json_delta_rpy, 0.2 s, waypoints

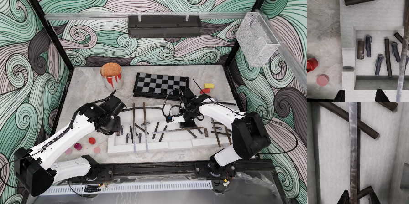R 224 -153 74, 2 24 -97, 99 10 5, 23. L 183 198 156, 28 1 -96, 5 -100 0, 36. Camera -180 21 918, 55 -3 -83, -4 -100 1

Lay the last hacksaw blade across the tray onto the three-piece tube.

{"right": {"position": {"x": 1.7, "y": 9.4, "z": -14.1}, "rotation": {"roll": 2.4, "pitch": -0.4, "yaw": -1.0}}, "left": {"position": {"x": 0.0, "y": -0.1, "z": 0.0}, "rotation": {"roll": -0.1, "pitch": 0.1, "yaw": 0.0}}}
